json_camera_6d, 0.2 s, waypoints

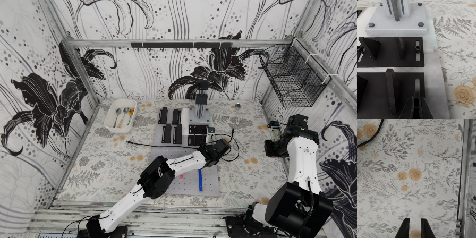R 400 145 781, 3 36 93, 100 3 -4, 12. L 164 125 991, 4 -31 95, 100 3 -3, 8. Camera 869, -2 -65 -76
{"right": {"position": [0.400, 0.145, 0.781], "rotation": [0.040, -0.934, 0.355, 0.999, 0.027, -0.041], "gripper": 0.012}, "left": {"position": [0.164, 0.125, 0.991], "rotation": [0.020, -0.950, -0.313, 0.999, 0.032, -0.033], "gripper": 0.008}}

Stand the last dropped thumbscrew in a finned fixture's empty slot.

{"right": {"position": [0.400, 0.145, 0.781], "rotation": [0.039, -0.934, 0.356, 0.999, 0.027, -0.039], "gripper": 0.012}, "left": {"position": [0.165, 0.116, 0.983], "rotation": [-0.002, -0.944, -0.329, 0.998, 0.016, -0.052], "gripper": 0.005}}
